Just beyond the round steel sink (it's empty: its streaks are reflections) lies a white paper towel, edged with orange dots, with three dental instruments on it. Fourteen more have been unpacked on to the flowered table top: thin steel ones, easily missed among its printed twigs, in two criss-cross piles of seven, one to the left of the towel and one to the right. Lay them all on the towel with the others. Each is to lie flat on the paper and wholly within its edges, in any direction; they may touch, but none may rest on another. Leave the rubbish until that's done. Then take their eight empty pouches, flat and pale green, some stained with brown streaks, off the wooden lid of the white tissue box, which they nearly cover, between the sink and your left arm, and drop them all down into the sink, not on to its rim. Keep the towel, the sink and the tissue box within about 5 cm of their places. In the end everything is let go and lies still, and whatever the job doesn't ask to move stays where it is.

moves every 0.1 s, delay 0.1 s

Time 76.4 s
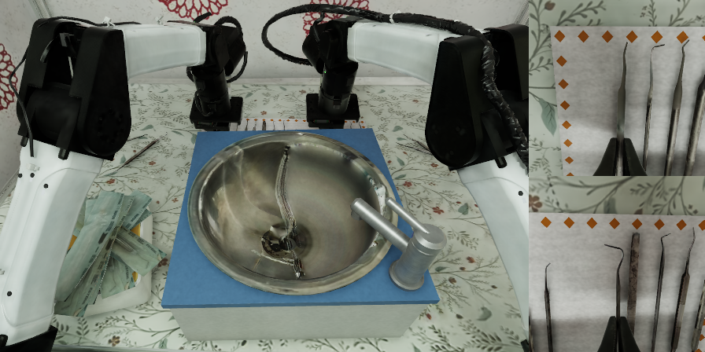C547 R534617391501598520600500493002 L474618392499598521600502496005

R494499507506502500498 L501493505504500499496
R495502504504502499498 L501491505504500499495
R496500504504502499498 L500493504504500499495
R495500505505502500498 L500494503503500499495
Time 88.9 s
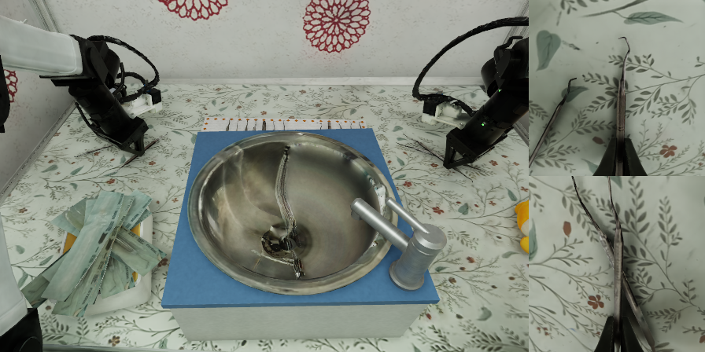C547 R596622372488598513584503555006 L428620384511598519586500449006

L500502499499500500495
R500492500 L500495499
R500485500 L500489499
R499467502 L500476499
R497450504500501500495 L500463500
R488441514501504500495 L503451503501498500495
R478442517500508500495 L506444503502496500495
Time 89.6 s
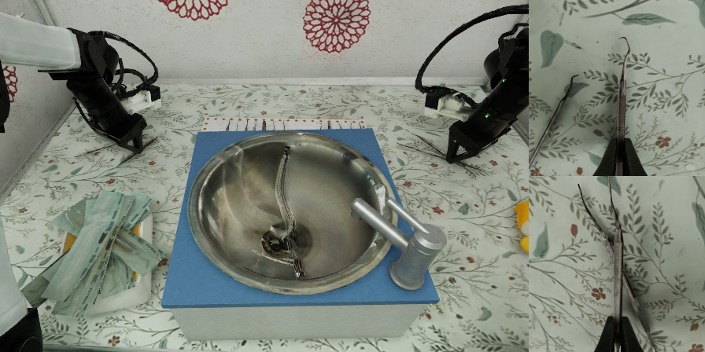C547 R596617373488598512584504554006 L428617384511598517586499449006

R466457514498511500495 L512450501501494500495
R456473511496513500495 L516455501502492500495
R454488507493515501495 L521460501502491501495
R470494503494513500495 L518467501502492501495
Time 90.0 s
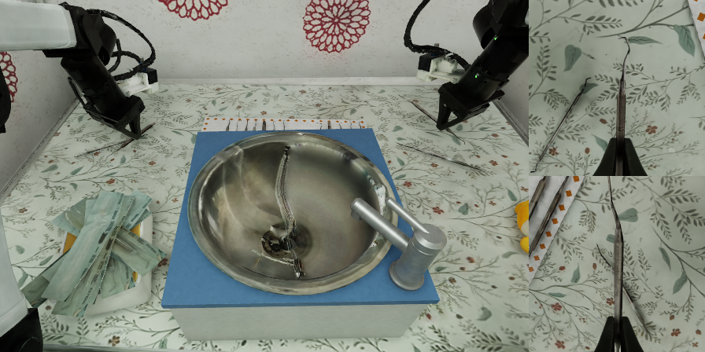C547 R586604381488598516589503546006 L429609385511598516588498453006

R472492504496514499495 L521469504503490501495
R468489505497514499495 L523470506504488501495
R461488509498515499495 L529471508504486501495
R466490507499512499495 L524473508504488501495
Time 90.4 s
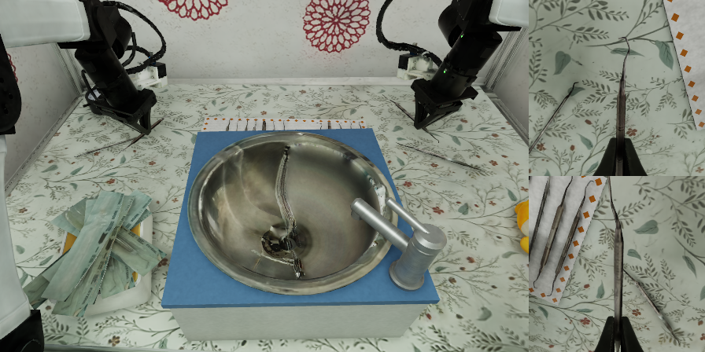C547 R577604383489599512594506534006 L436606385509598516591498459005

R465492503498512499495 L525476509504487501495
R465492502498514499495 L526482508503485502495
R460491504499515499495 L531485509502484502495
R469491503500512499495 L527489507501487501495
